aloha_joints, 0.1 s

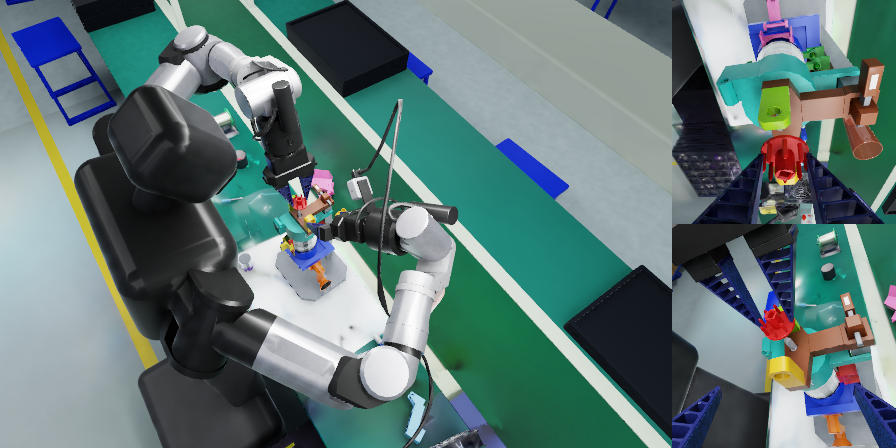R joints -59 -66 37 -98 -134 78 -132, 312 -65 381, -27 83 -49, 91 6 -41, 102. L joints -90 57 -52 -118 104 87 -83, 288 24 372, -1 -23 -97, 100 -5 0, 35. Camera 26 -536 1228, 29 45 -84, 83 -55 0
[-1.574, 0.997, -0.903, -2.056, 1.818, 1.513, -1.445, 0.34, -1.022, -1.152, 0.653, -1.704, -2.333, 1.365, -2.309, 0.99]

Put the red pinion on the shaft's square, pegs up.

[-1.555, 0.994, -0.916, -2.072, 1.795, 1.497, -1.443, 0.20, -1.022, -1.152, 0.653, -1.704, -2.333, 1.365, -2.309, 0.99]
